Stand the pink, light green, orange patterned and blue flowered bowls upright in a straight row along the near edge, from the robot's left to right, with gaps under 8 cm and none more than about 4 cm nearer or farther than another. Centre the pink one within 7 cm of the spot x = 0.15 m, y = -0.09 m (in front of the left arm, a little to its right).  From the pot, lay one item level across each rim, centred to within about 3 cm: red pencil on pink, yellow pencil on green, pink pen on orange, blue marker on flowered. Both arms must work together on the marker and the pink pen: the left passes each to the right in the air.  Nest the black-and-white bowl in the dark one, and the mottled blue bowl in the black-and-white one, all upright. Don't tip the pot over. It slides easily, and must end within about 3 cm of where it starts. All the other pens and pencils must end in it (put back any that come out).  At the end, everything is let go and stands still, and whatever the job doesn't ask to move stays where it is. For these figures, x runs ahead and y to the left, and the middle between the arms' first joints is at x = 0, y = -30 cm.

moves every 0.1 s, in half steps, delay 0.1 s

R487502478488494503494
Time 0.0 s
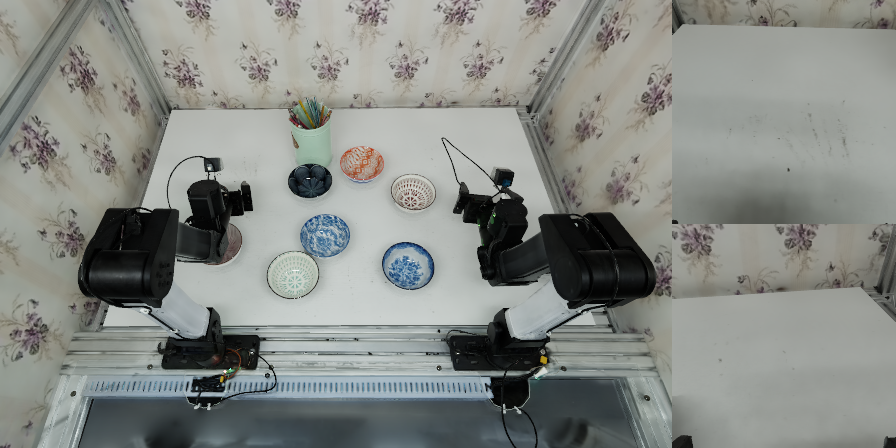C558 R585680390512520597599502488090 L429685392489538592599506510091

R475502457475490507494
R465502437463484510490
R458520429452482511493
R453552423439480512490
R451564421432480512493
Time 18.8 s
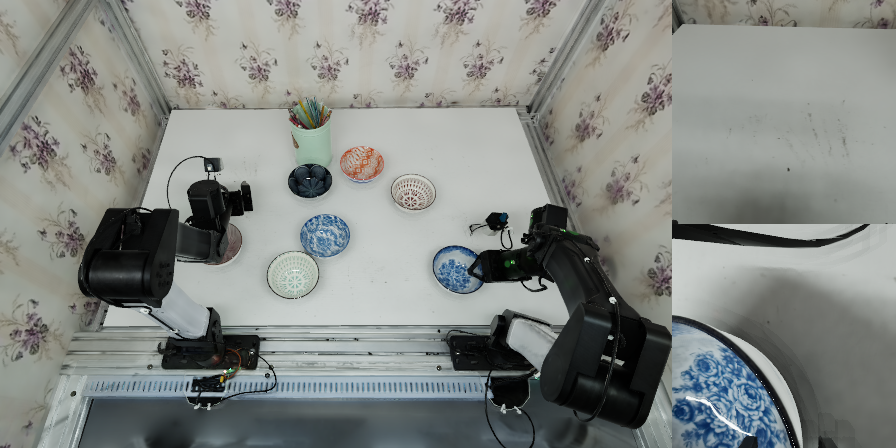C558 R575698338465589527593533514028 L429685392489538592599506510091

hold
hold
R508478493
R517456488
R520422487
R516396492504496498500
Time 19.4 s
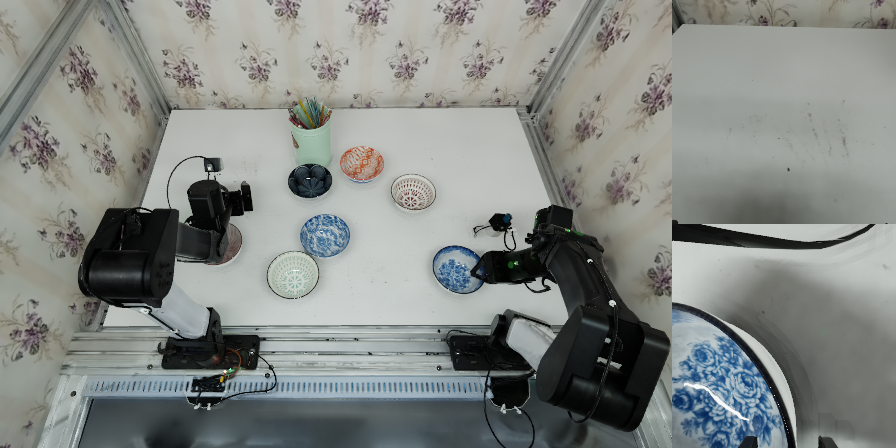C558 R577696337465590527594532512028 L429685392489538592599506510091

R482414511506486495500
R451446526506478492500
R430474538504476488500
R458484533503490492500
R467480555510498490500
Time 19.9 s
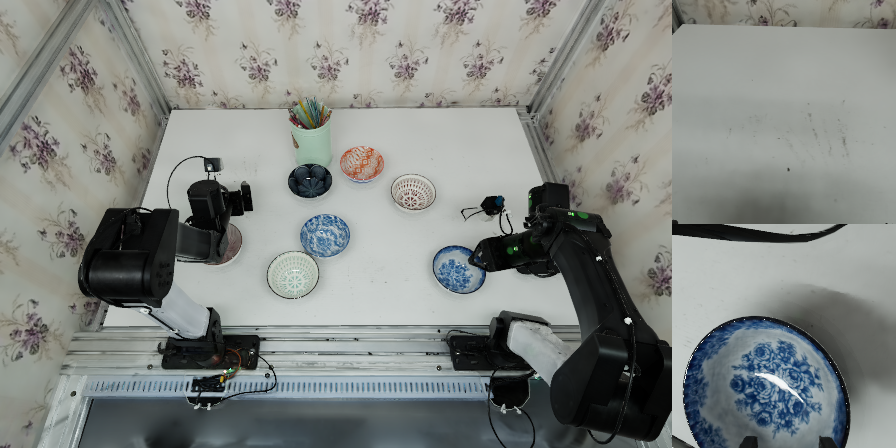C558 R570685339466591525592527529028 L429685392489538592599506510091

R465480571515498486500
R445478581519488484500
R458478573518494489500
R460478577521496488500
R453478580521492488500
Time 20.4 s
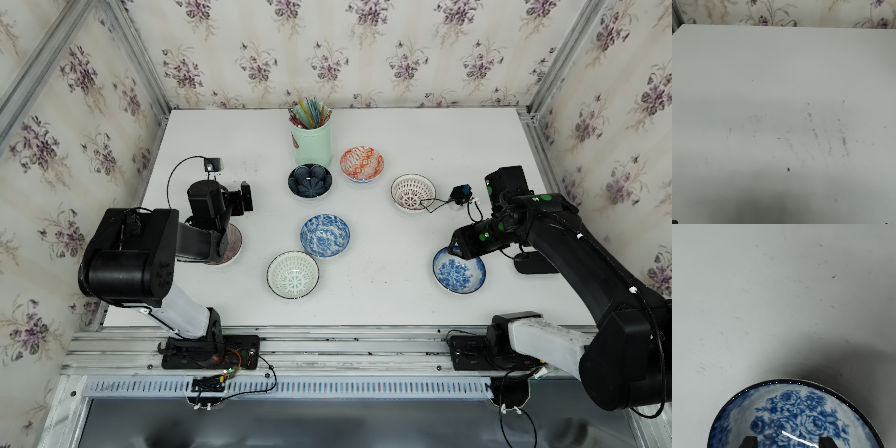C558 R561685346471593523590518539028 L429685392489538592599506510091

R437476588522486487500
R451476576522490491500
R451476576522492491500
R447476578523488489500
R431476586522484487500
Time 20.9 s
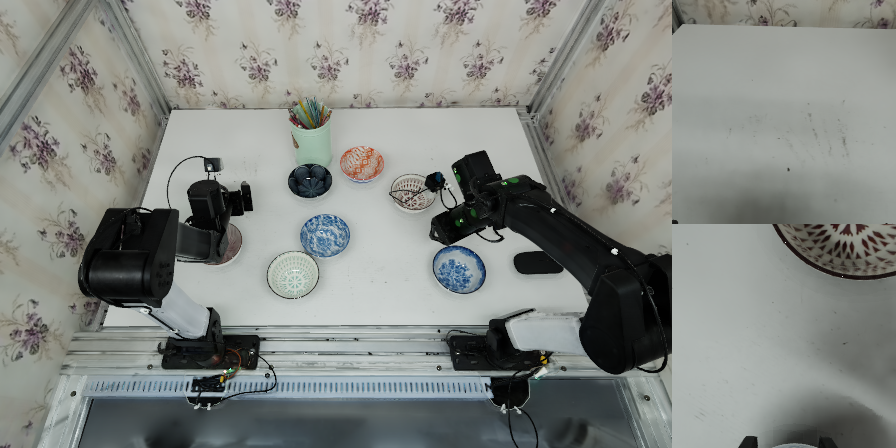C558 R552685356476594526586508550028 L429685392489538592599506510091

R445478574520488493500
R446478572520488493500
R444478573520484490500
R428478584522478487500
R440480570520482490500
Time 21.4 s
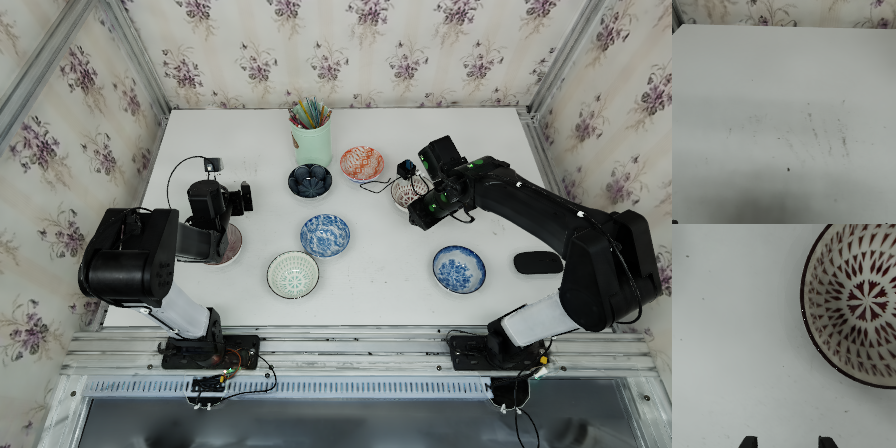C558 R541685367480594529580498560028 L429685392489538592599506510091

R444480568520482490500
R443480570520482490500
R429482579520476487500
R442486562517480490500
R445486561517480488500
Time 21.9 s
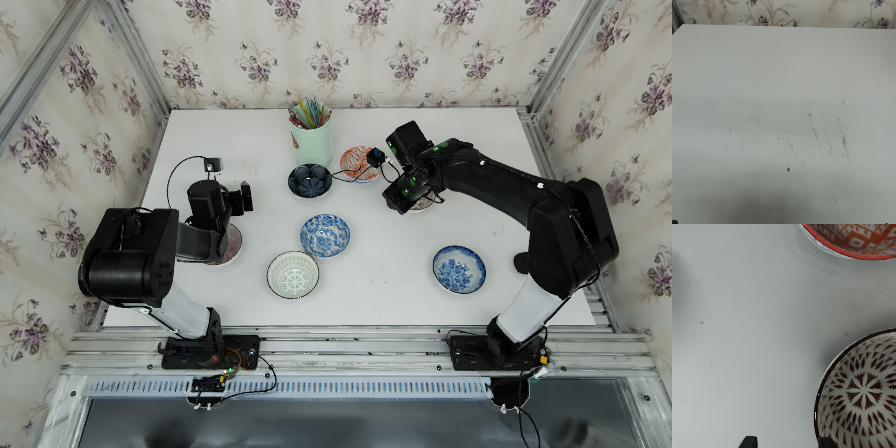C558 R530684378483593534570488570028 L429685392489538592599506510091

R442486562517480488500
R433484570518478486500
R443490557514482488500
R457492545511484488500
R466494539510486490500
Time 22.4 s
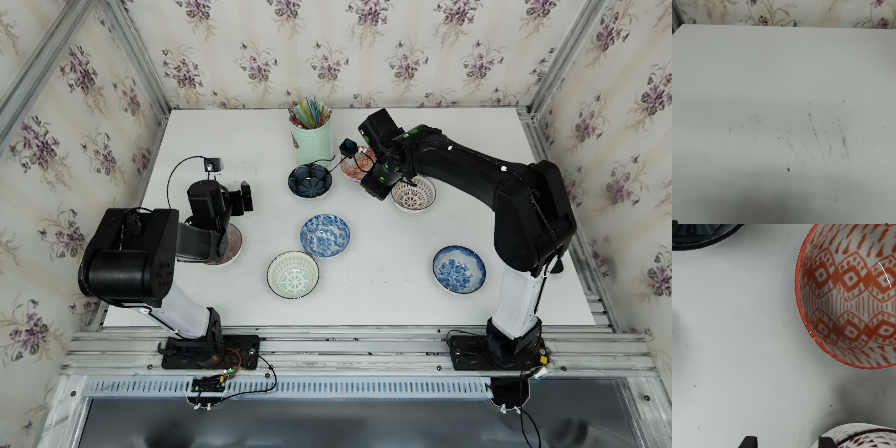C558 R519683388484591538559478577028 L429685392489538592599506510091

R468492536510488490500
R469494532509490492500
R473496527506492492500
R475496524506492495500
R479496522506494495500
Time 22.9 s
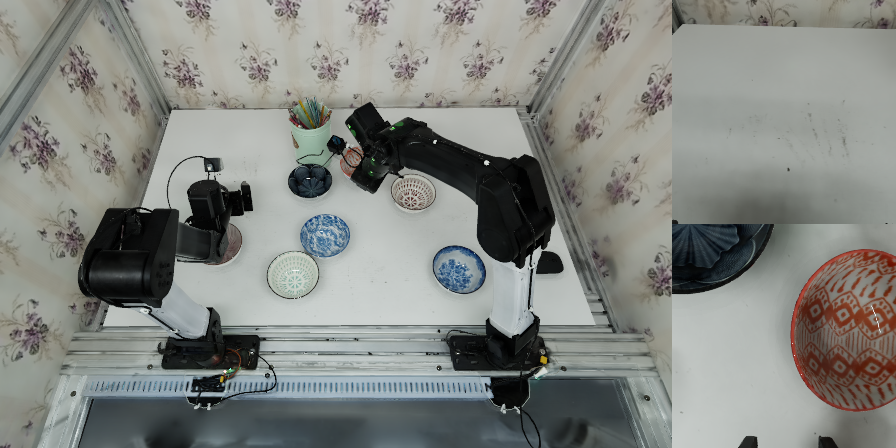C558 R514683393486590540553472580028 L429685392489538592599506510091

R480498520506494495500
R478496523506494495500
R479496522505496496500
R482498517
R489498512
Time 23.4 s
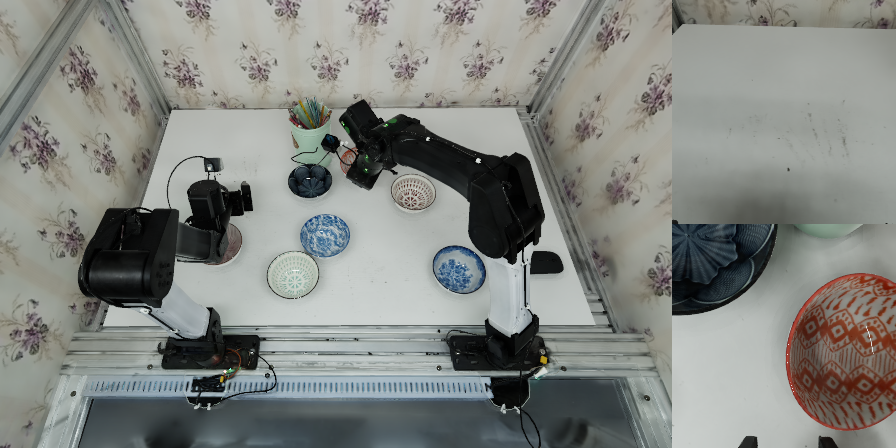C558 R512682395487590541549470582028 L429685392489538592599506510091

R490498510
R490498510
R490498510
R491498508
R492498507
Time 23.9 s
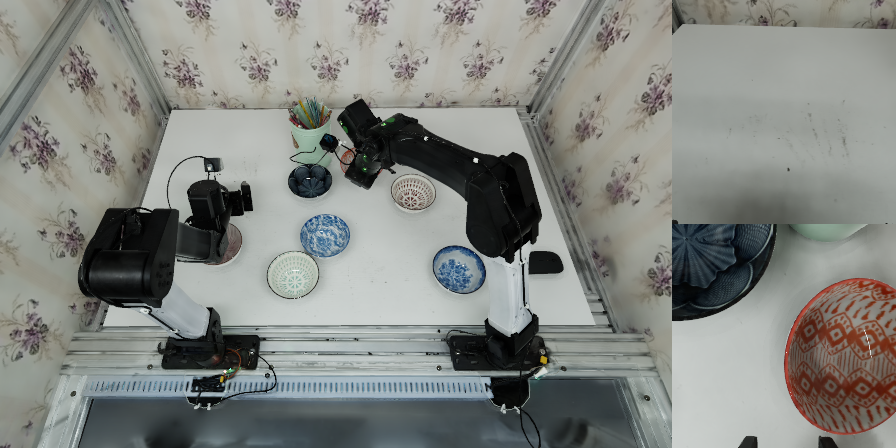C558 R512682396488590542549469582028 L429685392489538592599506510091

R496498505
R498498503
hold
hold
R491524516
R484548528
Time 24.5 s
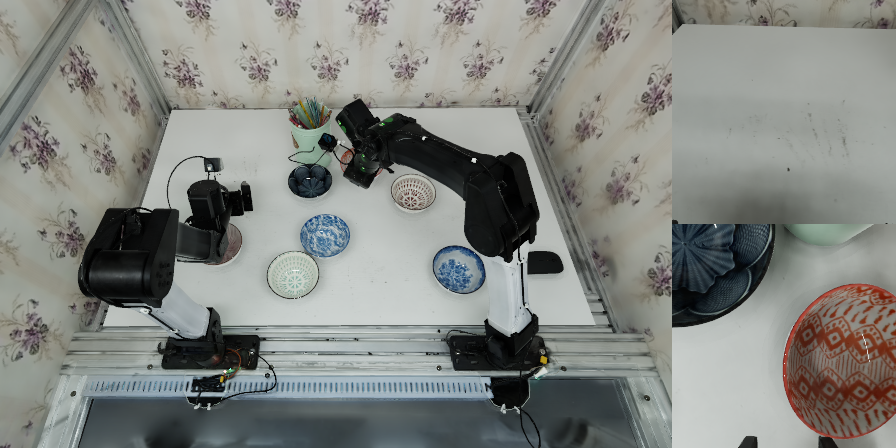C558 R511683397488590542549468581028 L429685392489538592599506510091

R481568539
R485574541
R488554536
R488534533506498505500
R491514528505500506500
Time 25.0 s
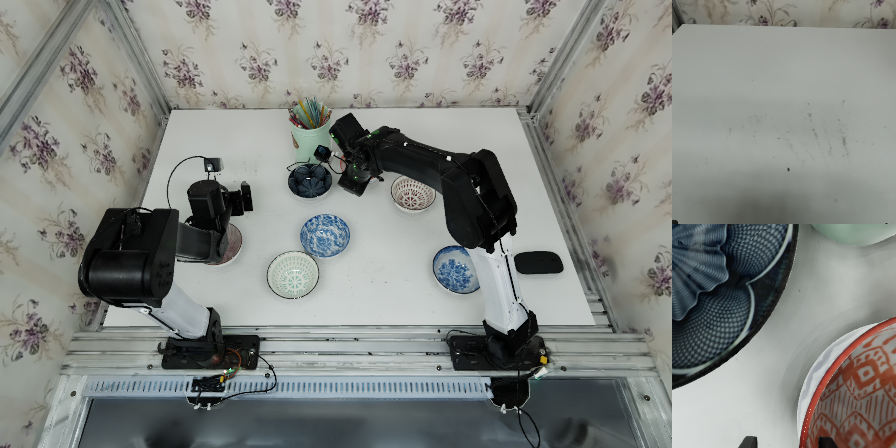C558 R508696401489591540547469582028 L429685392489538592599506510091

R495508524505500506500
R498504516502500504494
R500502510502500504494
R501500508500500503475
R502500507500500503478
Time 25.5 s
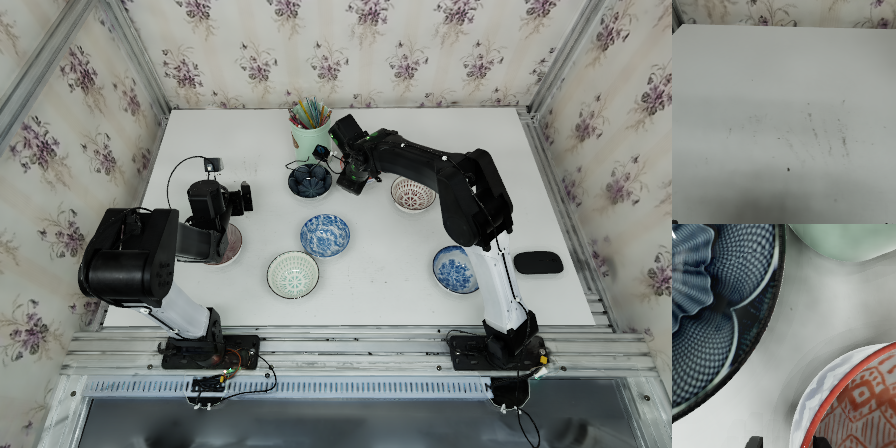C558 R507698403488590543547467582015 L429685392489538592599506510091

R504502505499502502493
R504502505
R504502505
R503502502
R503470502
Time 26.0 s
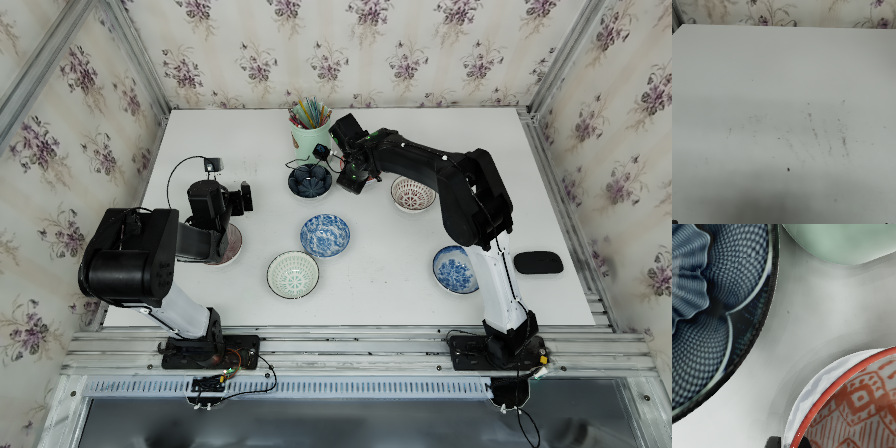C558 R507698404487589543548468582005 L429685392489538592599506510091

R502438501
R502404501
R500382500
R501410496
R507446488
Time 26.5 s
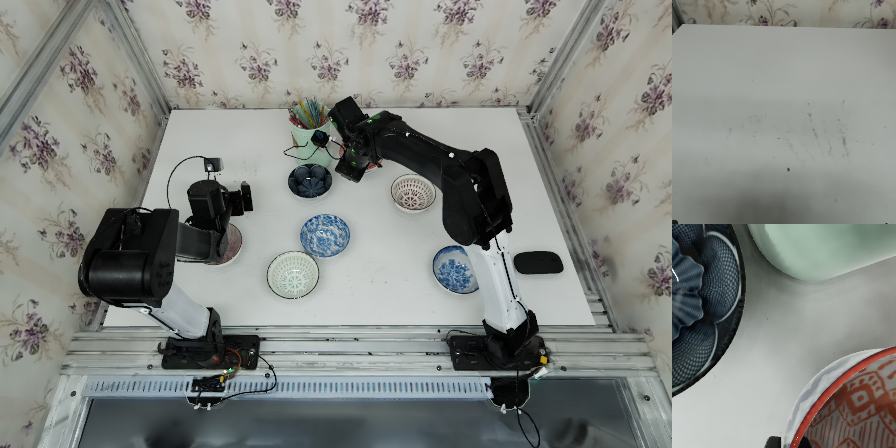C558 R506687406487589543548468582005 L429685392489538592599506510091

R510476483
R508480486
R503476492
R501474496
R500474497505500504496
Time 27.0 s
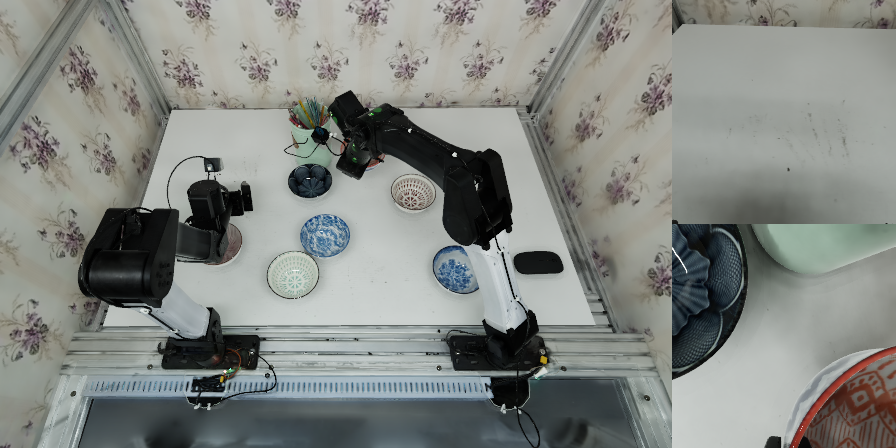C558 R507685404488591540548469582005 L429685392489538592599506510091

R498474499505500504496
R498474499505500504496
R500478500505500504496
R500484500
R500496500
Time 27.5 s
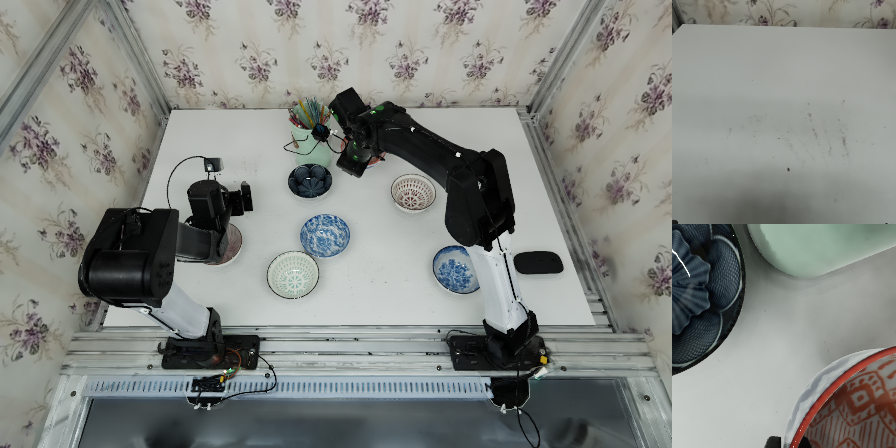C558 R507682404487590542548469582005 L429685392489538592599506510091

R500506500
R500512500
R499508502
R498506503
R498504503
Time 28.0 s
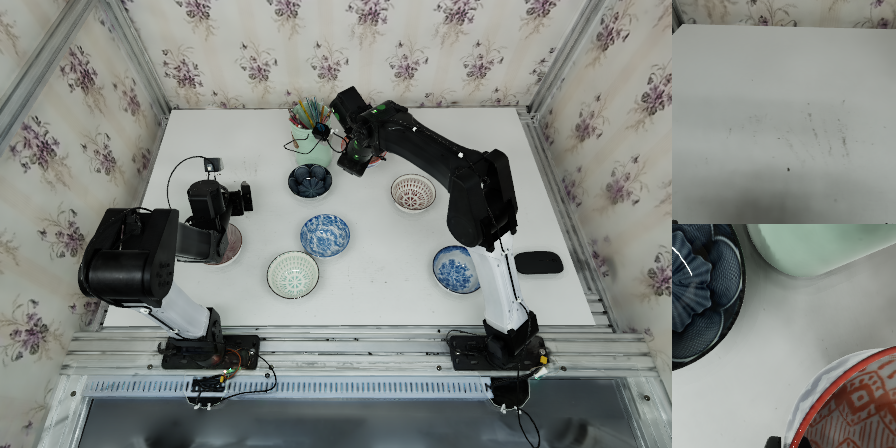C558 R507681404487590542548468582005 L429685392489538592599506510091

R498504503
R499504502
R499504502
R499506502
R500506500
R502506501
R500506500
R500506500
R505508469
R511512441
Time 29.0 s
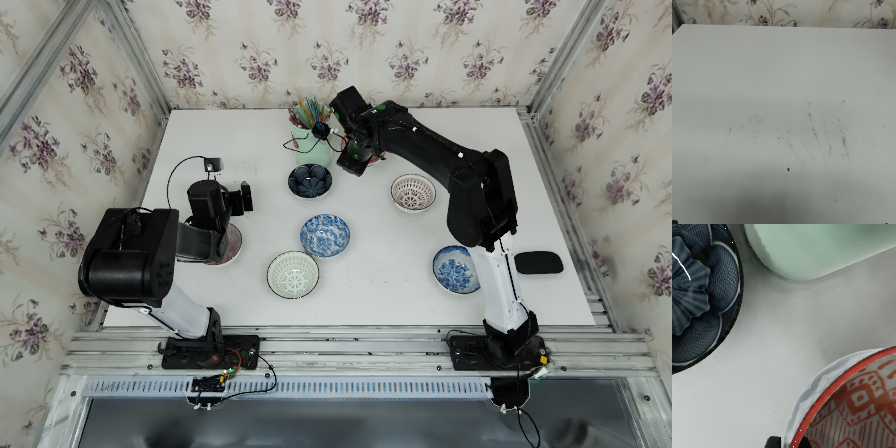C558 R507681404487589543548468582005 L429685392489538592599506510091

R517506433
R508478429506500502496
R500460436514500508496
R505464429514500508496
R510474426511502506496
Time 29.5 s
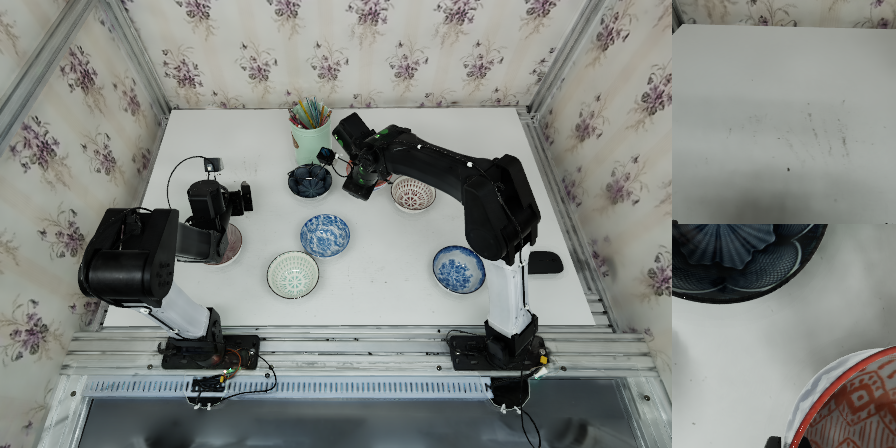C558 R511687389489592539547470583005 L429685392489538592599506510091

R510482426509502504496
R512486424508504503496
R513488422508504503496
R516488422508504503496
R516488422508504503496
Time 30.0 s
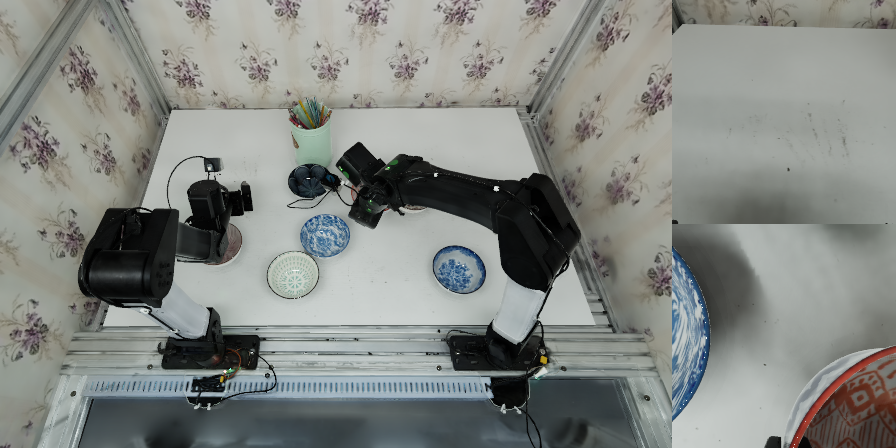C558 R514688371488591540546470583005 L429685392489538592599506510091

R517490423508504503496
R517492423508506503496
R518494421506506502496
R521496421506506502496
R521498421504506501496
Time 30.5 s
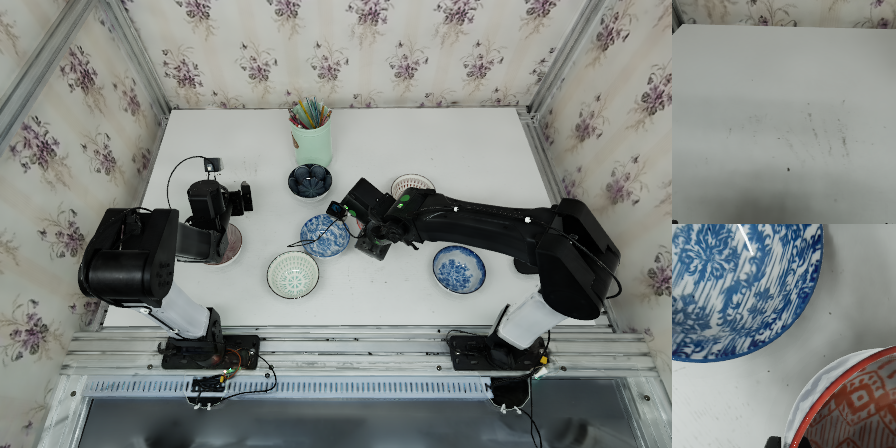C558 R516688353486590541546469583005 L429685392489538592599506510091

R525500419504506501496
R527502420504508498496
R532504419502508497496
R534506428504510495496
R533504449504510495496
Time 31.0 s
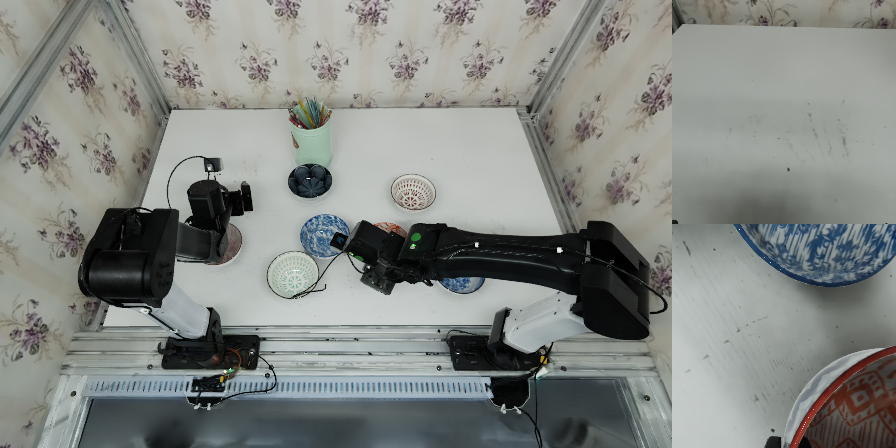C558 R517689335483589541546470584005 L429685392489538592599506510091

R529514467503510492496
R528522479503510492496
R529528481504508491496
R523526482505504494496
R515520494505504496496
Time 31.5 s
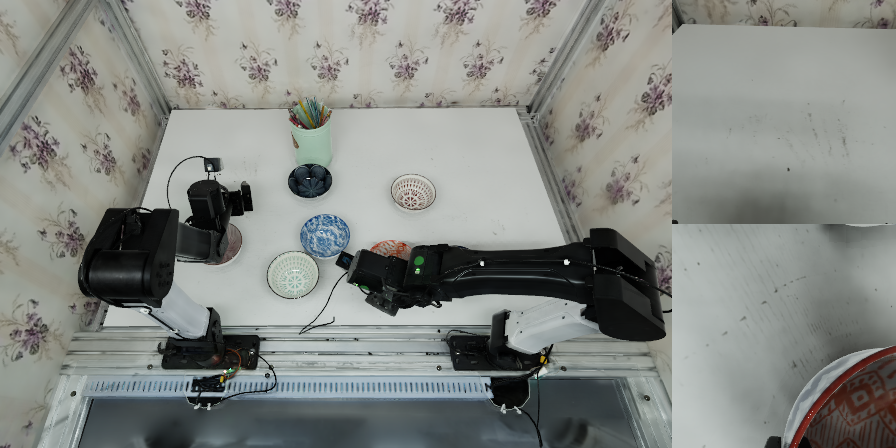C558 R520693327486590541547470583005 L429685392489538592599506510091

R510516503507504498496
R507514508507504498496
R508516509508502496496
R510516507506502495496
R511518506506500492496
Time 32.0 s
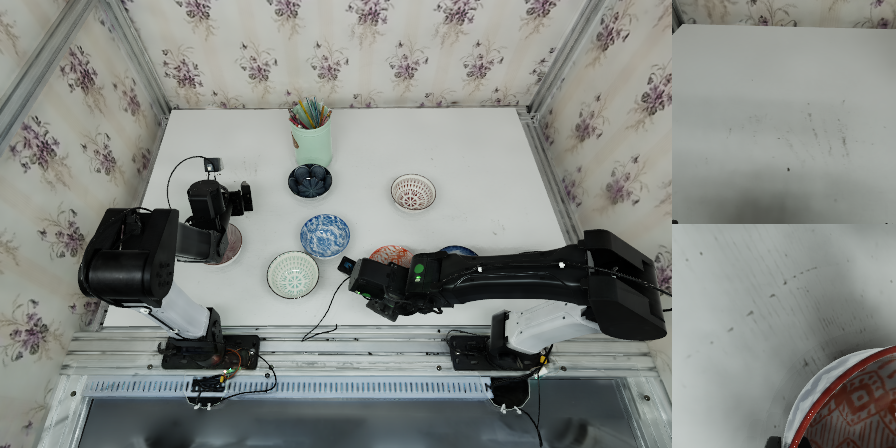C558 R521696326484590541549471582005 L429685392489538592599506510091

R511518506506500492496
R512514504506500492496
R512510504504500491496
R514508505504502491524
R515508504504502491524
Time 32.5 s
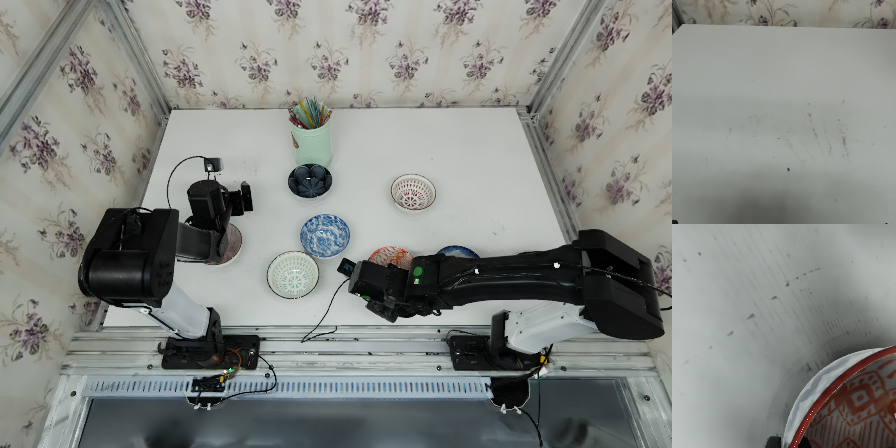C558 R520697326484589542549470582008 L429685392489538592599506510091

R515508504502500491517
R516510499502500491500
R514510498500500490500
R514510498499500492500
R512508497498500493500
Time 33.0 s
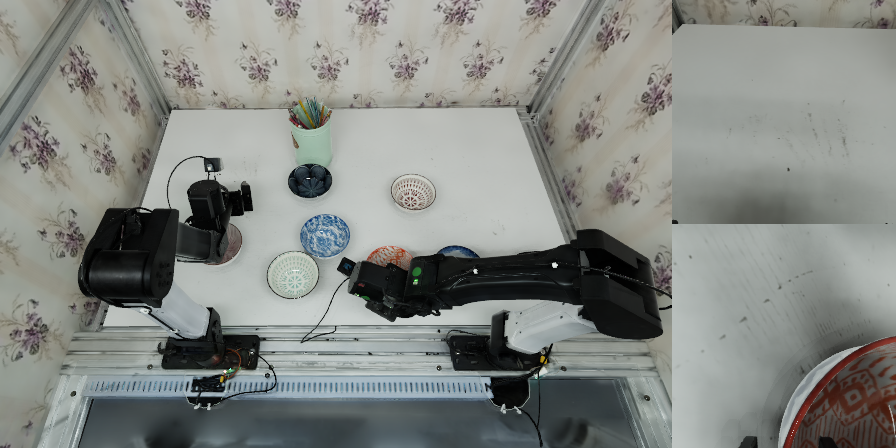C558 R521698327485589544549468581028 L429685392489538592599506510091

R510504497
R507502498
R504502498
hold
hold
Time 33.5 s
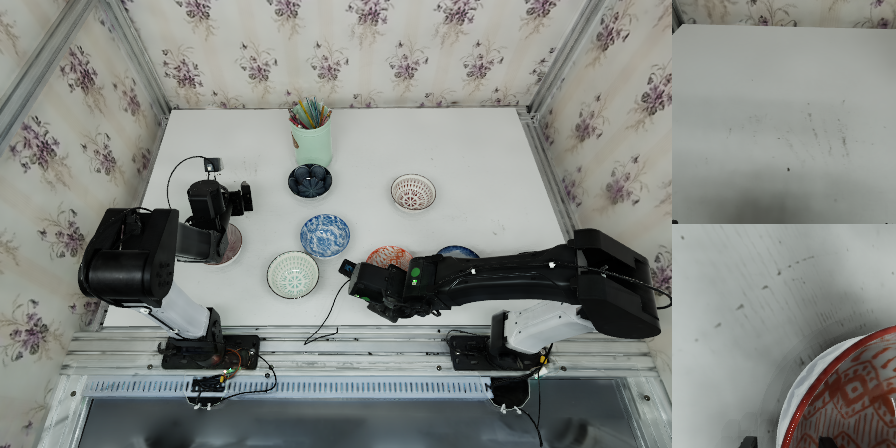C558 R522699327488589544548467581028 L429685392489538592599506510091

hold
R503480490 L527482517490510500488
R504460481 L555464533480518503488
R505432476 L582442551473528503480
R499406477 L598434555468534503486
R514396511505504516500 L599454544455536507479
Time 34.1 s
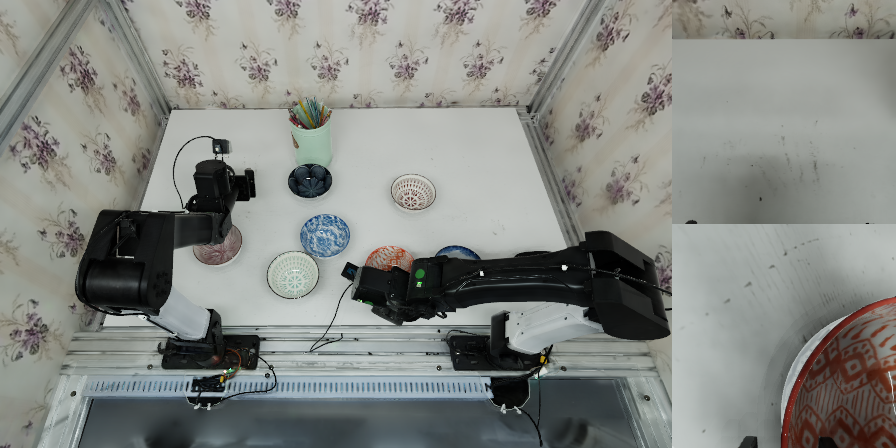C558 R524694324489590543547467582028 L437677400496542591600506502070

R537402540505506524500 L598474533447538508486
R554426562505506526500 L588496523446536509479
R553446567504500528500 L578512513446532509486
R543470557502492524500 L569518504448530509492
R531472555503488527505 L568506506454528508486
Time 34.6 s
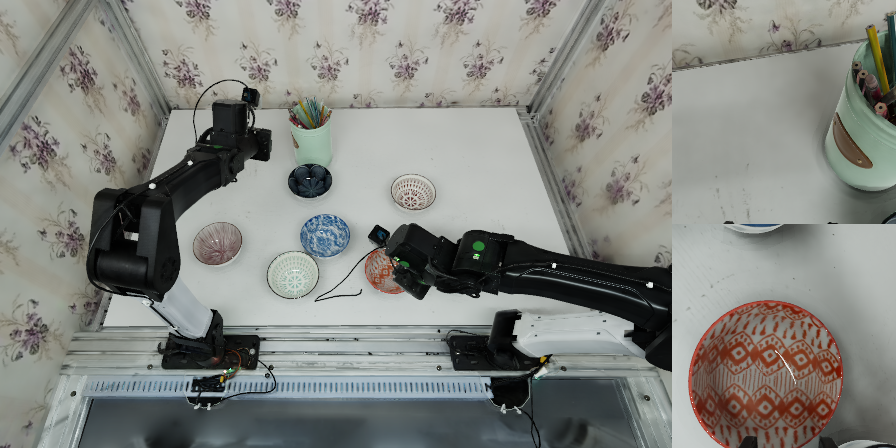C558 R533678334478585548559473576028 L454663412512558580598507480040

R519464559506486532505 L567494510458528506486
R512458561508484536500 L567490510461528506492
R511456563510482537500 L566490509461528506487
R510454564511480538500 L562494504460528507487
R507452565513480540500 L559496501462526507493
